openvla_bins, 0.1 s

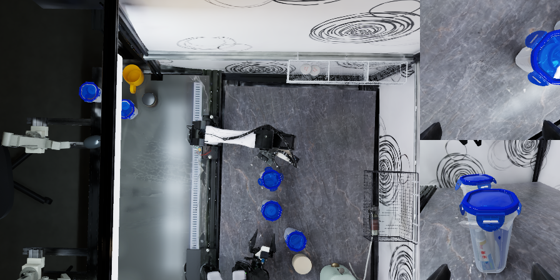R 240 411 1884, 24 -97 8, 97 24 -1, 73. L 272 41 1777, 30 23 93, -58 82 -1, 94. Camera 2016, -1 -2 -100

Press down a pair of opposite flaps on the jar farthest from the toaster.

128 128 128 128 128 128 195 127 135 131 129 123 116 255
